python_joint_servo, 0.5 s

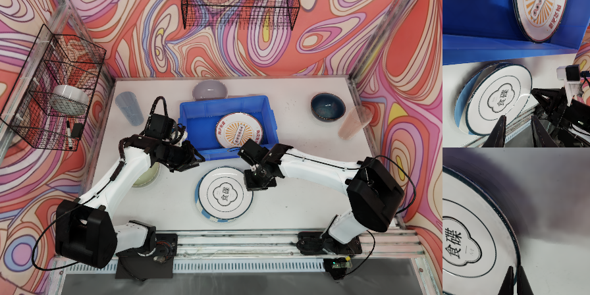R joints 50 94 59 -47 -6 42, 184 -58 52, 0 18 -98, 13 -98 -18, 3. L joints -16 75 53 -45 36 -38, 243 127 144, 13 -65 -74, 20 -72 67, 27. Camera -113 47 896, 48 1 -88, -1 -100 -1
right.servo_j([0.869, 1.645, 1.025, -0.817, -0.111, 0.740])
right.gripper.move(0.003)
left.servo_j([-0.285, 1.302, 0.921, -0.792, 0.625, -0.668])
left.gripper.move(0.027)

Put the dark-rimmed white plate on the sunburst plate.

right.servo_j([0.868, 1.660, 1.005, -0.784, -0.111, 0.739])
right.gripper.move(0.002)
left.servo_j([-0.203, 1.114, 0.681, -0.838, 0.693, -0.464])
left.gripper.move(0.028)
